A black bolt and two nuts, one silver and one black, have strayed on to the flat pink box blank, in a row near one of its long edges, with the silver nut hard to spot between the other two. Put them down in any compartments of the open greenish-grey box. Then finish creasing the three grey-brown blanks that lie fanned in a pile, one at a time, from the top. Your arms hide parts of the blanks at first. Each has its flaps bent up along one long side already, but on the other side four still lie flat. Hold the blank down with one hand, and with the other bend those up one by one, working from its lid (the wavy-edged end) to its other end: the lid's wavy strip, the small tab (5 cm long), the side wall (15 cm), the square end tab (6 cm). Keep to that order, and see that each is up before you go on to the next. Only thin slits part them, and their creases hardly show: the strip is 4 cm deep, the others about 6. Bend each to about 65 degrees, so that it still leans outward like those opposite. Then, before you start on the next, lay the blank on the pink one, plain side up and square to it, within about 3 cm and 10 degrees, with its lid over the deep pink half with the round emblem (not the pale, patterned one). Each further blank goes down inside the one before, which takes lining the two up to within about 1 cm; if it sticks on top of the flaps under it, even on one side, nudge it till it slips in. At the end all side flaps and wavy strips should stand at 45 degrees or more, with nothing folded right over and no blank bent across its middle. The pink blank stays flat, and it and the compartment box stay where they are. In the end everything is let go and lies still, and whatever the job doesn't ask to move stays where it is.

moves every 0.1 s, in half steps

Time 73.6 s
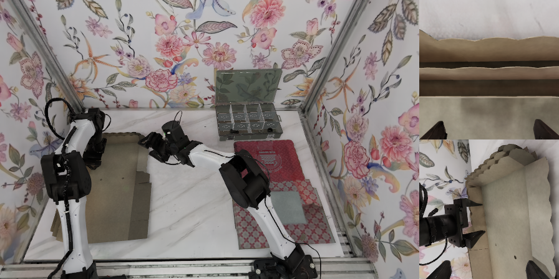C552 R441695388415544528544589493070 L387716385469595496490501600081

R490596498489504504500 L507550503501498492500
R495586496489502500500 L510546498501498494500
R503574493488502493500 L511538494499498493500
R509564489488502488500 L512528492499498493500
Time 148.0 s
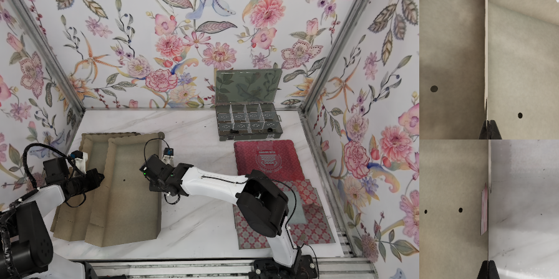C552 R462699354466583544594533511002 L405706362526571565589456513002

R511496500499502508500 L503468503500500509500
R510494502500502509500 L502466505503500508500
R509494504500502509500 L501466507503500508500
R509496504501502507500 L501466507503500508500
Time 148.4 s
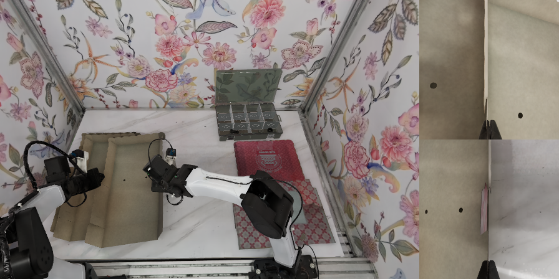C552 R463698353463582544592536511002 L406704361524573564590459514002

R507496505 L499470508502500505500
R506498507 L498476510
R504500506 L498480510
R504502506 L498482510
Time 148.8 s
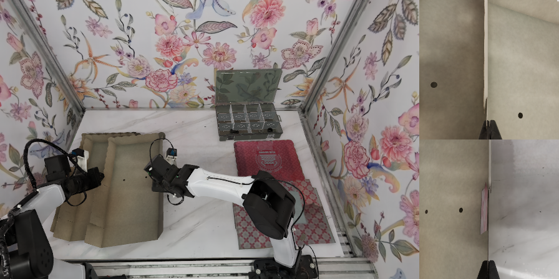C552 R464698353462581544592537511002 L406703361523574564591460514002

R506502507 L498480510
R506500507 L498480510
R504500506 L498482510
R504500506 L497486507
